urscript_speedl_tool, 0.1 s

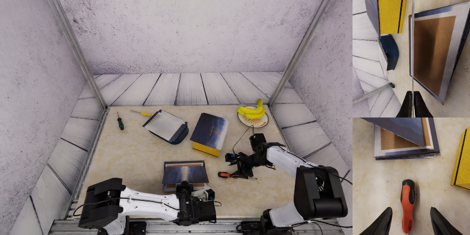R 256 815 376, -59 80 4, 7 0 100, 55. L 23 764 289, 1 58 82, 3 82 -58, 1. Camera 880, -1 75 66, 100 2 0

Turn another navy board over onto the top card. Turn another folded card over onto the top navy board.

speedl(in_tool([0.000, 0.000, 0.000, 0.00, 0.00, 0.00]), a=5) # right
rq_move(91) # right
speedl(in_tool([0.000, 0.000, 0.000, 0.00, 0.00, 0.00]), a=5) # left
rq_move(255) # left
